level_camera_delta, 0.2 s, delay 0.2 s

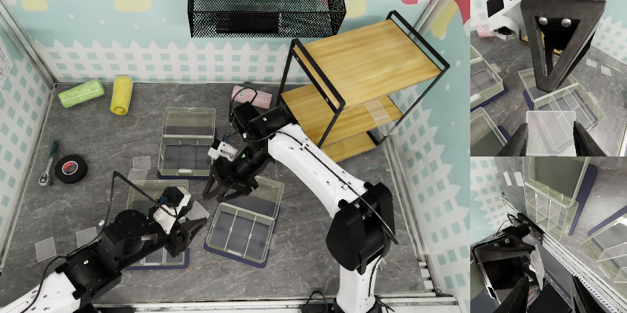R -18 680 262, -63 65 -42, 68 72 10, 43. L -64 692 218, 71 42 56, 68 -20 -71, 47. Camera 863, 4 88 47, 100 -4 0

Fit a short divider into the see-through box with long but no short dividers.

R485496487516484514499 L500500500500500500496
